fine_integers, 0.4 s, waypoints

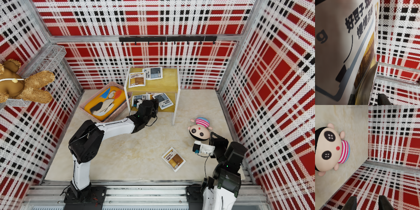R 219 -333 217, 92 2 -38, 38 1 92, 25. L 470 -54 187, 89 -36 -29, 28 -10 96, 25. Camera -117 -64 881, 63 0 -77, 0 -100 -1
21917,-33262,21744,14733,15143,10125,2498,46978,-5359,18730,16105,10996,8032,2516

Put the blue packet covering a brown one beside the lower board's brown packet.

21909,-33256,21731,14740,15145,10125,2599,46908,-5673,18136,16101,10738,8024,2599
